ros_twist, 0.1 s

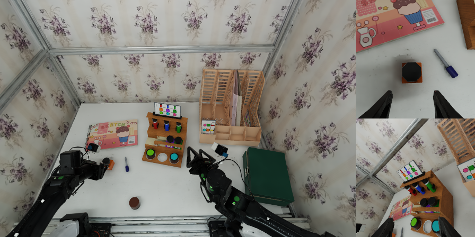R 237 -149 243, 95 30 -9, 17 -75 -64, 57. L 259 281 91, 65 -19 -74, -25 -97 3, 56. Camera -127 -76 873, 65 -1 -76, -2 -100 0

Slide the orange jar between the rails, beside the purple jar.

right_twist: {linear: {x: 0.000, y: 0.000, z: 0.000}, angular: {x: 0.00, y: 0.00, z: 0.00}}
right_gripper: {position: 0.058}
left_twist: {linear: {x: 0.002, y: -0.004, z: -0.005}, angular: {x: 0.01, y: 0.02, z: -0.01}}
left_gripper: {position: 0.056}
